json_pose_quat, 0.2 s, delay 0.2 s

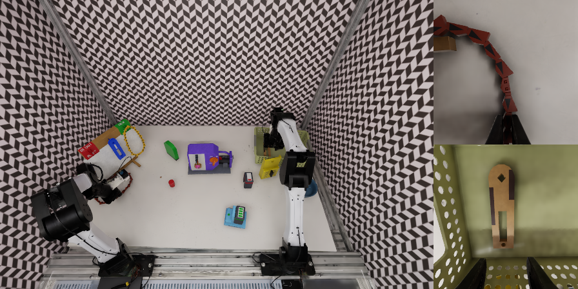R 510 -323 79, 14 -2 -99, -13 -99 0, 46. L 292 427 16, 30 -17 -94, -64 -77 -6, 8. Camera -111 -40 878, 63 0 -78, -1 -100 0
{"right": {"position": [0.510, -0.323, 0.079], "rotation": [0.006, 0.996, -0.063, 0.069], "gripper": 0.046}, "left": {"position": [0.292, 0.427, 0.016], "rotation": [0.030, 0.925, -0.339, 0.171], "gripper": 0.008}}

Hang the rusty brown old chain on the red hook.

{"right": {"rotation": [0.005, 0.996, -0.063, 0.068]}, "left": {"position": [0.285, 0.410, 0.043], "rotation": [0.120, 0.952, -0.242, 0.147], "gripper": 0.000}}
